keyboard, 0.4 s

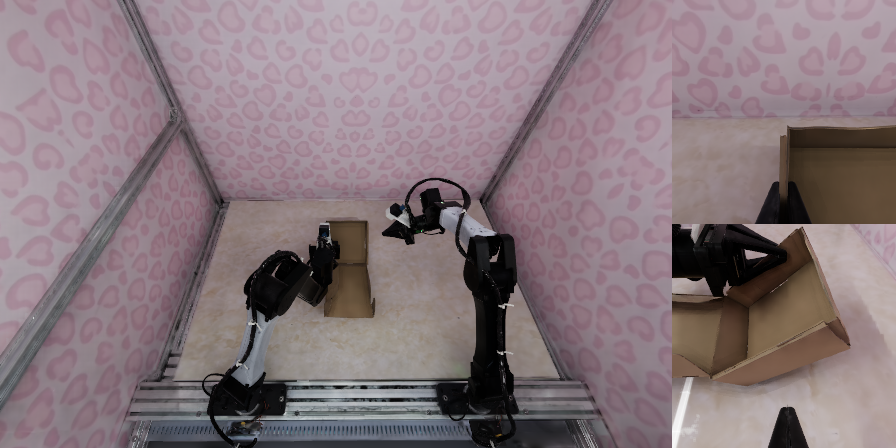R 178 778 596, -86 50 6, 8 2 100, 0. L -35 789 603, 1 7 100, 100 0 -1, 5. Camera 892, 0 77 63, 100 0 0

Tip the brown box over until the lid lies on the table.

L> r1 z15
